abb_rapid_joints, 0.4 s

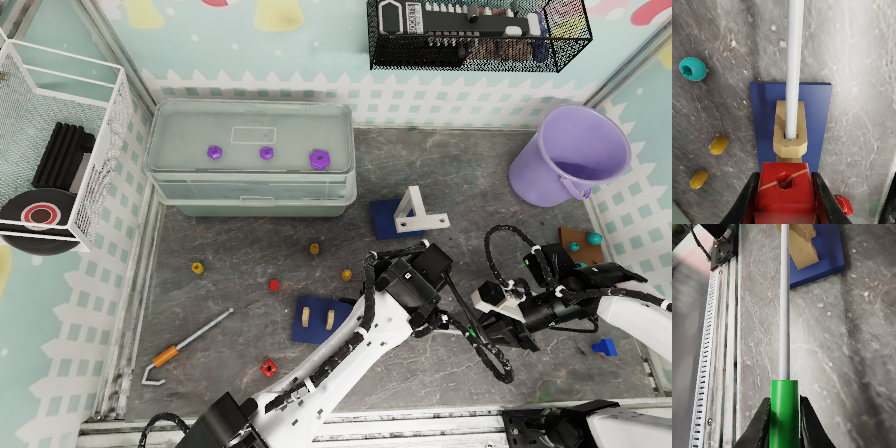R joints 9 88 47 -60 -50 -66, 177 -149 85, -24 72 -65, 87 -13 -47, 19. L joints -50 99 82 -71 -1 49, 211 64 114, 3 -2 -100, -99 14 -3, 32. Camera 127 179 750, 40 -8 -91, -4 -100 7
T_ROB_R: MoveAbsJ [9.2,88.0,47.1,-60.4,-49.6,-66.4], vmax, fine, tool0;
T_ROB_R: g_MoveTo 18.5;
T_ROB_L: MoveAbsJ [-49.8,99.3,81.5,-71.0,-0.7,49.3], vmax, fine, tool0;
T_ROB_L: g_MoveTo 32.0;

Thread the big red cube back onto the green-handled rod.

T_ROB_R: MoveAbsJ [9.0,89.0,47.7,-60.9,-49.6,-67.6], vmax, fine, tool0;
T_ROB_R: g_MoveTo 0.0;
T_ROB_L: MoveAbsJ [-49.4,99.5,84.5,-74.9,0.3,49.2], vmax, fine, tool0;
T_ROB_L: g_MoveTo 0.0;
